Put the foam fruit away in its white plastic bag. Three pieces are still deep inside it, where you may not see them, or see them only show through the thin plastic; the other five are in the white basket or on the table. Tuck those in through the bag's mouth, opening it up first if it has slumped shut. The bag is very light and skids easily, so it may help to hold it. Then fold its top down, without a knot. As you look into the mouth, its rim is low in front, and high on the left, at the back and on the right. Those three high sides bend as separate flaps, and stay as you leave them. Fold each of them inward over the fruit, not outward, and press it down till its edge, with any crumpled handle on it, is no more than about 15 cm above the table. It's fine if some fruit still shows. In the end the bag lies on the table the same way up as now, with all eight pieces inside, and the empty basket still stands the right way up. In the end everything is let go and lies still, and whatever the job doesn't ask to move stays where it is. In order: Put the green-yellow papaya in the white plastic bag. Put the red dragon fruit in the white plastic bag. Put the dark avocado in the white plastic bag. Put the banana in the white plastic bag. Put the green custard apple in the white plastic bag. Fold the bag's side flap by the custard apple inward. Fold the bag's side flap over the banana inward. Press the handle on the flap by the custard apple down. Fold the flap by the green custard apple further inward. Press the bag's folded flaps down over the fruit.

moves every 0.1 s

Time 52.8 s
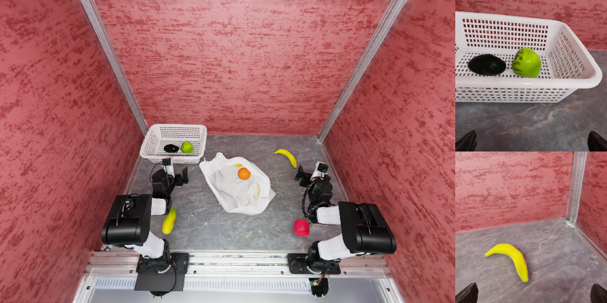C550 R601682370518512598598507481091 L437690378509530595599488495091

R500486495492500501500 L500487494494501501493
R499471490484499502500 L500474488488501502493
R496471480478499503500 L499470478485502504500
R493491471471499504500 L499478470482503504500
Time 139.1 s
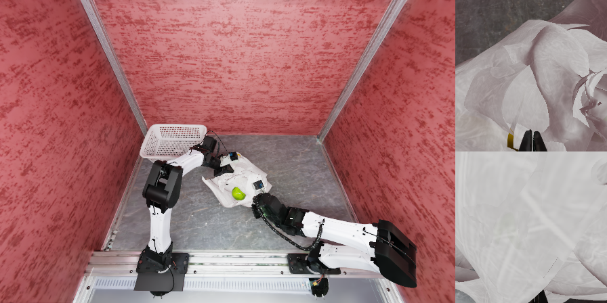C550 R530690335466562571591502542000 L509695375576565505506500400000

R492507518 L499504496
R497513517 L499503496
R500517513499498496500 L499503496
R502518509498497495500 L499503496
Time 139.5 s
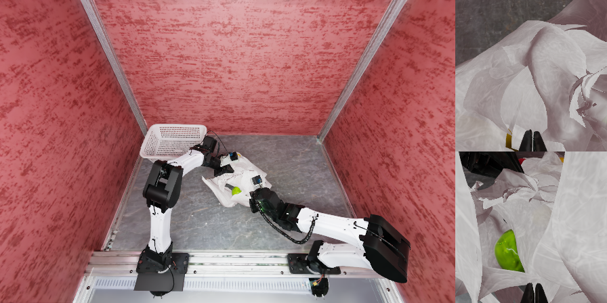C550 R527689340463558573591504542000 L509695375576565505506500400000

R503518506498498495500 L499502496
R505519505497499494500 L499502496
R506522504497499494500 L499502496
R508524505496499493500 L499501496
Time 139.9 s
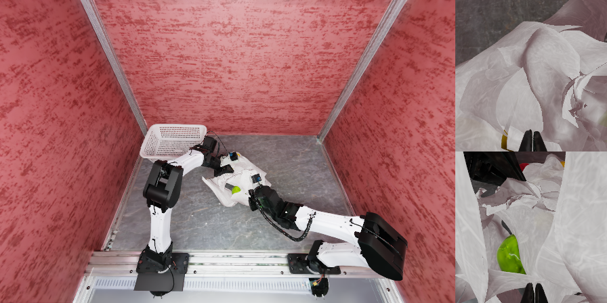C550 R526689343461557573590506543000 L508695375576565505506500400000

R509525506496499493500 L499501496
R510527504496500492500 L499501496
R511527500495500491500 L499501496
R511527497495500491500 L499501496
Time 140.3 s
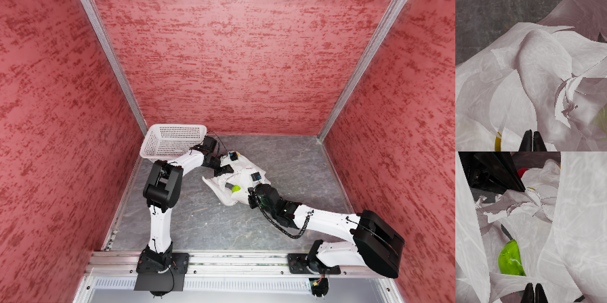C550 R526689345460555574590507544000 L508695375576565505506500400000

R512527496494500490500 L499501496
R512527496494500490500 L499501496
R512527496494500490500 L499501496
R512527496494500490500 L499501496
R512527496494500490500 L499501496
R512527496494500490500 L499501496
R512516492495499491500 L499501496
R512504489496499491500 L499501496
R514494483497498491500 L499501496
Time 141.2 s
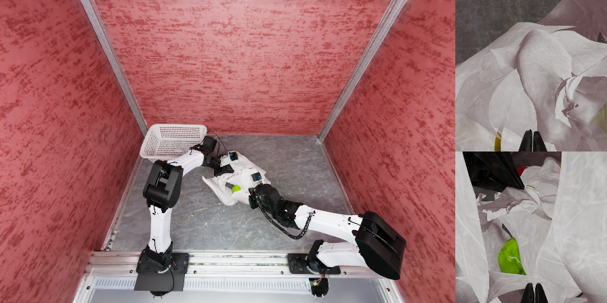C550 R527689344461556573590506544000 L509695375576565504506499400000

R514484479498497493500 L499502496
R516477474500496495500 L498503496
R517474469501495496500 L498504496
R519476468501491496500 L498504496
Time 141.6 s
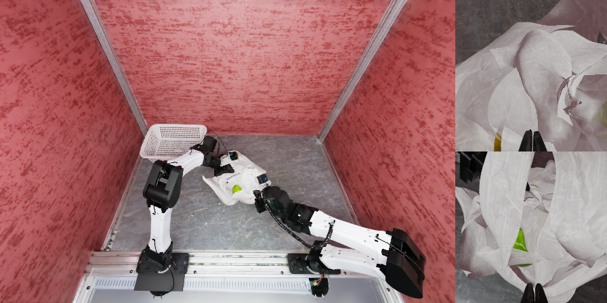C550 R531681337458556572588506547000 L509694375577564504506499400000

R522480470500488494500 L498504496
R523485472499482493500 L498504496
R521488473498478492500 L498504497
R514494480498482493500 L498504497
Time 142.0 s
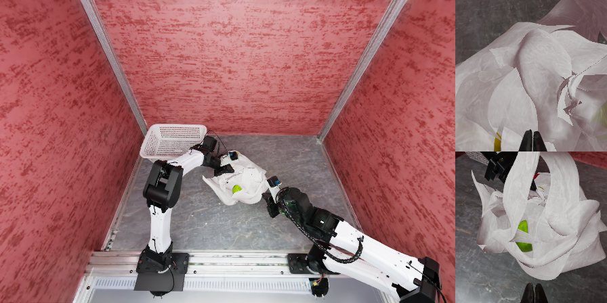C550 R539672329449554567581504558000 L509694375577564504506499400000

R503499485498486494500 L498504496
R497505489498490495500 L498504497
R497504494499494496500 L498504496
R498501497500496497500 L498504497
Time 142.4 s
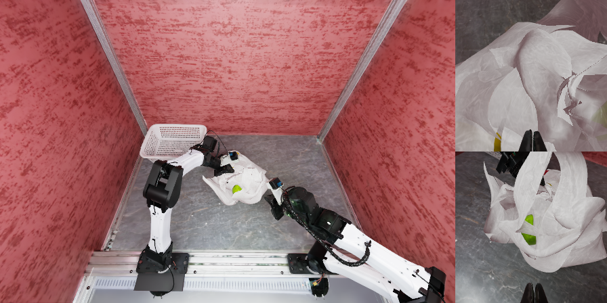C550 R540672326446556562576502564000 L509694375577564504506499400000

R499500499500497498500 L498504496
L498504497
R499498500 L498504496
R499498500 L498504497
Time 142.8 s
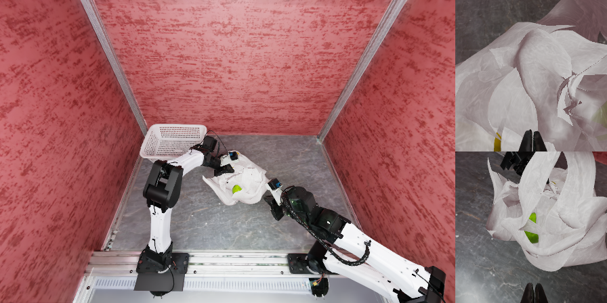C550 R540672326445557561575501567000 L509694375576564504506499400000

L498504496
L498504496
L498504497
R497499500500494500540 L496489497
R494499500500487501540 L495474497
R493499500500485501531 L495470498
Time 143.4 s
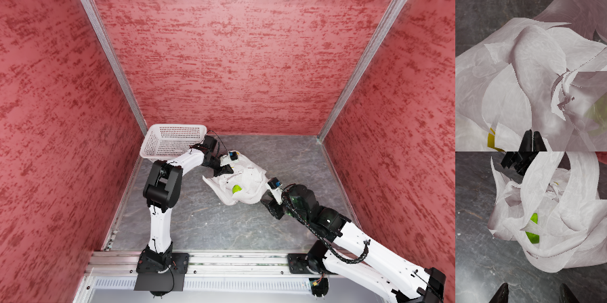C550 R540672326442558558572501570041 L508694373574567501506494400000

R489499497501480501506 L493457498
R484496494502475502500 L491446497505500497500
R485494495502479503500 L492447500507500495500
R485493495503478503500 L487439497511499492540
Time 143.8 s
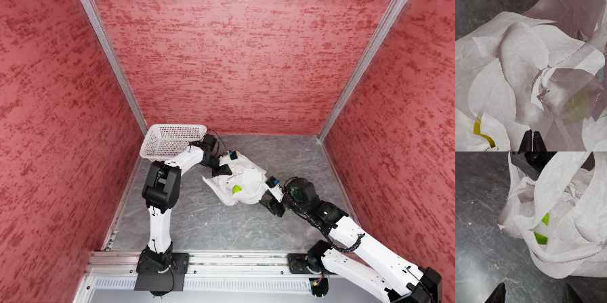C550 R538673327434560546559502581045 L506690369572570496507487401007

R484494493502476503500 L482435492513499490540
R486493494503479504500 L482441493512499490540
R487494494502478503500 L480444488511499489540
R487497492501476503500 L480448484510499488540
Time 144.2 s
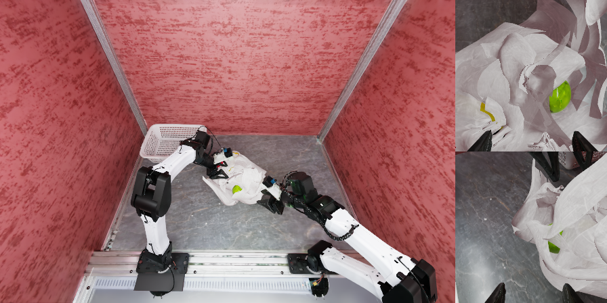C550 R535672327426558533542502591045 L500681365573568500509490401073

R488497493501479503500 L482454484509499488526
R489498491501478503500 L480449483510499488509
R489499488500476502500 L480446483512500487500
R491499490499479502500 L482451484511500488500
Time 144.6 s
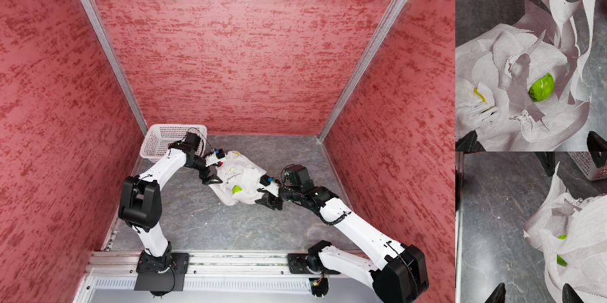C550 R532672328420557519524501597045 L493674358576565502512489401090

R491500489499477502500 L490458490511501489500
R491501487499474502500 L498467496510502491500
R489501488498471502500 L501473500509502492500
R489501489498470502500 L500474501509502492500
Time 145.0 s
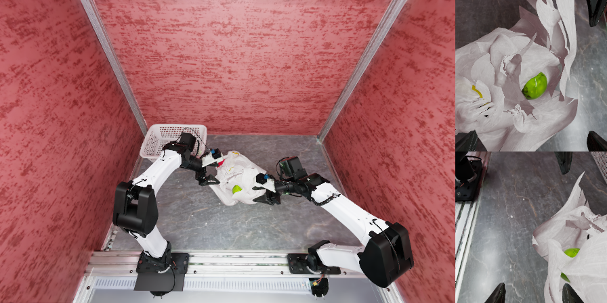C550 R529671330418557501501500600045 L491671356577563503512489401090

R487501494497477503500 L500474502510501492500
R486500500496484503500 L501474503510501492500
R483500509496490502500 L501476503510501493500
R481500517495494502500 L501481504508501495500
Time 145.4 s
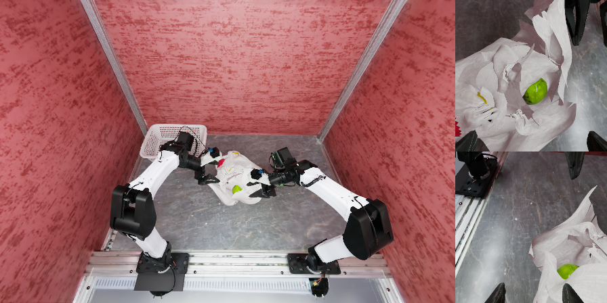C550 R524671335418556490487498599045 L491667356581559505511494401090

R482504522495496502500 L501490503505501497500
R483509522494497501500 L500497503
R486514522495498501500 L500499502
R489517523495498501500
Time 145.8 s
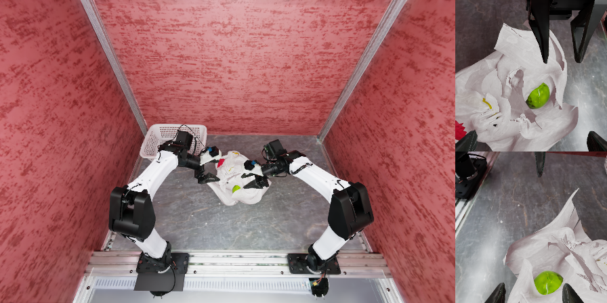C550 R519673346418557488485499599045 L491665356582557506510497401090

R495521521495498501500
R499523520496498502500
R504526516495499501500
R506526512495499501500
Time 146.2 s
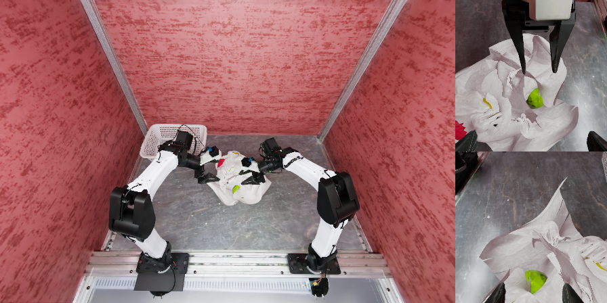C550 R518680354418556487484499599045 L491665356582557506510497401090

R504519505496499502500
R505519500495499501500
R507520497495499501500
R508524497494499500500
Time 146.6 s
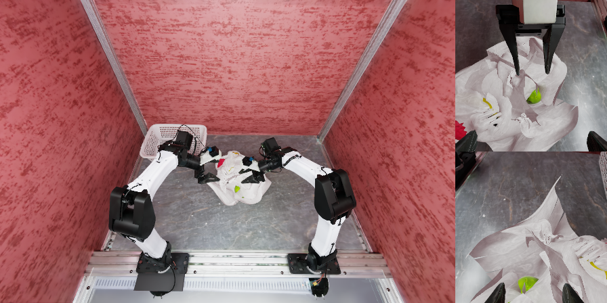C550 R518681356417554487483498599045 L491665356582557506510497401090

R508525497494500499500
R509528496494500497500
R510531496495500496500
R511534496494501495500
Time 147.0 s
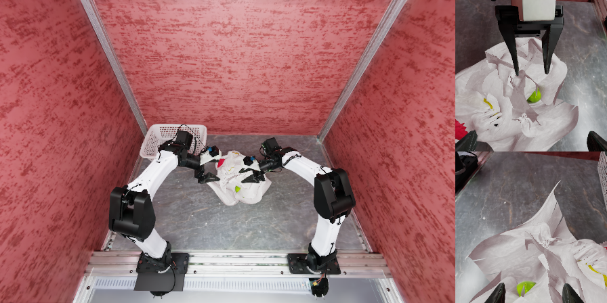C550 R518681356415551486482497598045 L491665357582557507510497401090

R512537496494501495500
R513540497494501494500
R513540497494501493500
R513540496493502492500
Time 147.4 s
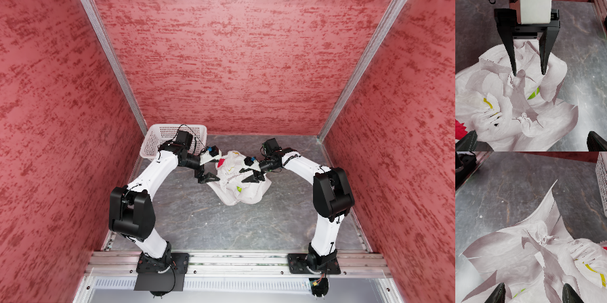C550 R519683358415551487482495598045 L491665356582557507510497401090

R512535493492502492500
R510525491493501494500
R508522491493501495500
R508522490493501495500
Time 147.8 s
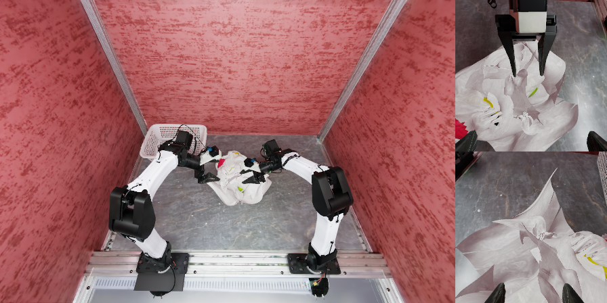C550 R520685358415552487482495598045 L491665356582557507510497401090

R508521490493501495500
R508520491493501495500
R508520491493501495500
R508520491493501495500
R509502491493501494500
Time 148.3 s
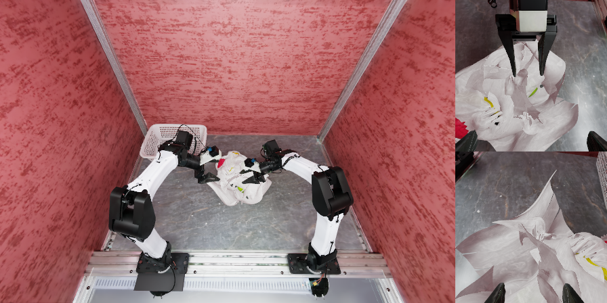C550 R520685358415551487482495598045 L491665356582557507510497401090

R510483491493501494500
R512467492493501494500
R511451493495501497500
R514448492497505500540
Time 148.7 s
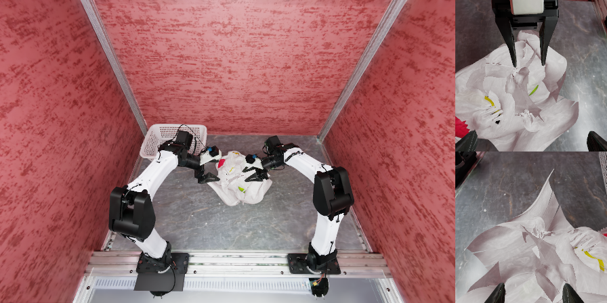C550 R523680358418556486484501599054 L491665356582557507510497401090

R518451486498510500540
R525461480498517500527
R528469479497522501507
R530477482497525501500
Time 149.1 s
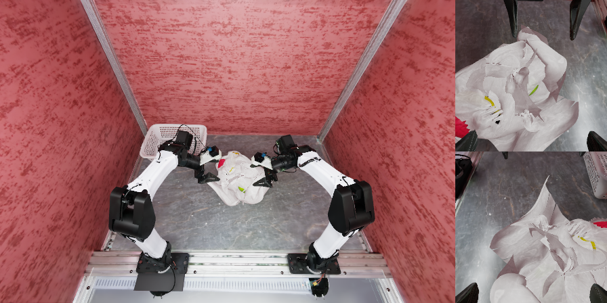C550 R531671352418557498500503600090 L491665356582557507510497401090

R529478489499526501500
R528478493500527501500
R528478493501527502500
R527479493501526502500
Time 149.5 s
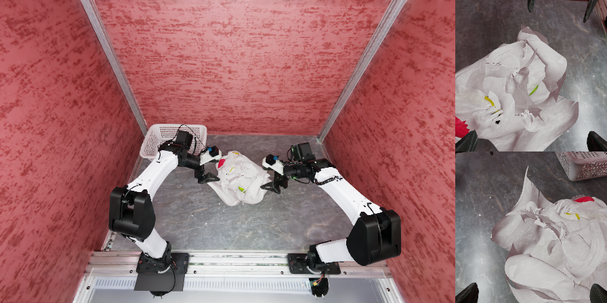C550 R541667347421559519526503597091 L491665356582557507510497401090

R524481494501523502500
R519483496501519502500
R512487499500513502500
R510489499500511503500
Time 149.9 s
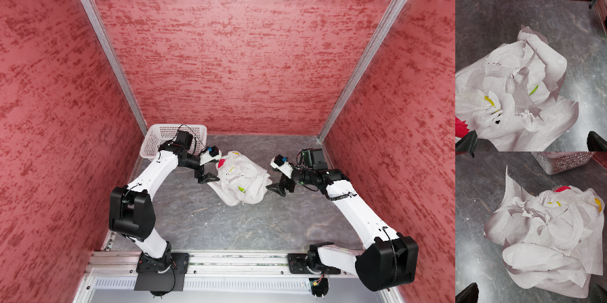C550 R547664345427559533542502591091 L491665357582557507510497401090

R509490498501510503500
R509489496501510503500
R507486496502509502500
R507486498503508502500
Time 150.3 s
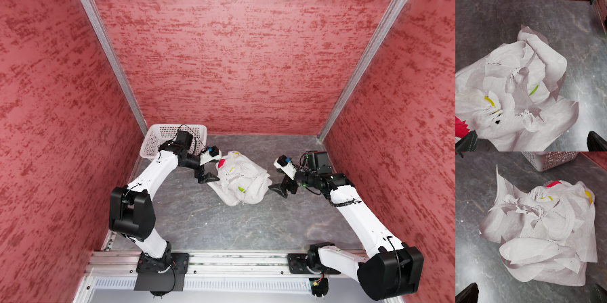C550 R550663343430560539550502586091 L491665357582557507510497401090

R507488497502507502500
R508490496502507503500
R505490497501506503500
R502491497501504503500
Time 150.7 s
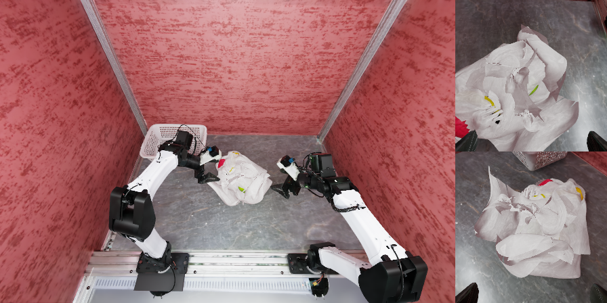C550 R553663343433560543555502583091 L491665357582557507510497401090

R499491498501502503500
R498492498501501502500
R498491498502501502500
R498491498502501503500
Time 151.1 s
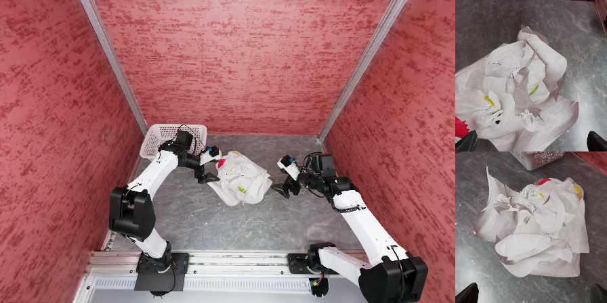C550 R553662343433560544557502582091 L491665357582557507510497401090

R498492498502501502500
R498494499
R498497501
R499499502
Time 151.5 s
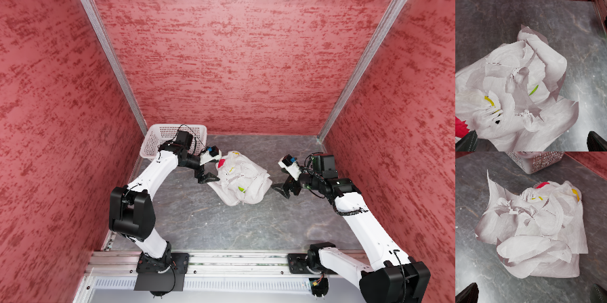C550 R553661342433558546558502582091 L491665357582557507510497401090

hold
hold
hold
hold
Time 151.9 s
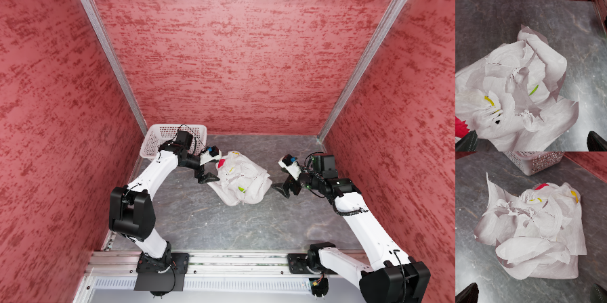C550 R553660343433558546558502582091 L491665357582557507510497401090

hold
L513505505503502501460
L527509510506504501460
L532512514509505502473
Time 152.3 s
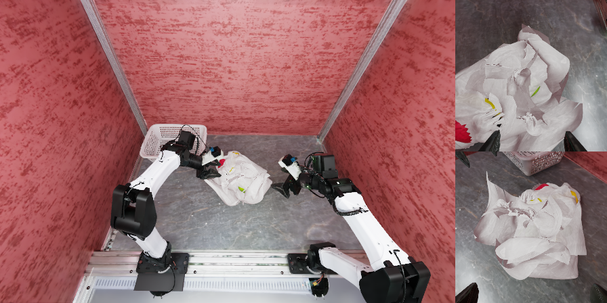C550 R553660343433558546558502582091 L495667358581558506508499400050

L539512516511506501494
L539510519513506501500
L537507520513505501500
L539508520514505501500
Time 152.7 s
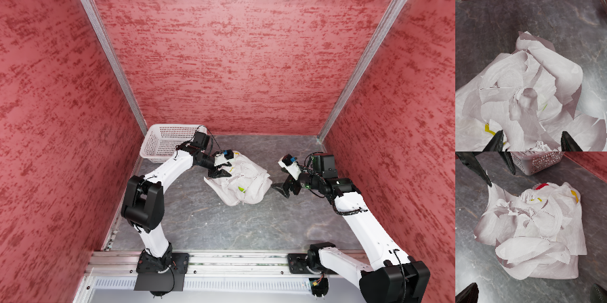C550 R553661343433558546558502582091 L506672361581559504500507400046

L540509520514505501500
L536509518513505500500
L535515518511504500500
L532519517510503500500
